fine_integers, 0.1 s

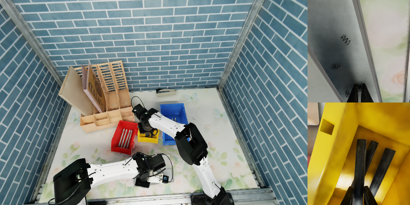R 392 -6 40, 26 6 -96, 20 -98 -1, 14. L 118 12 26, 1 -2 -100, -97 23 -1, 4. Camera -61 -36 888, 62 -2 -79, -6 -100 -2
39181,-637,3960,-30609,-3137,-4122,1391,11826,1244,2590,19504,-24530,283,358

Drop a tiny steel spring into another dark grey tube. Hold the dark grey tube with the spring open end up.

38988,-814,3267,-30730,-3160,-3930,1404,11825,1246,2592,19495,-24531,304,120
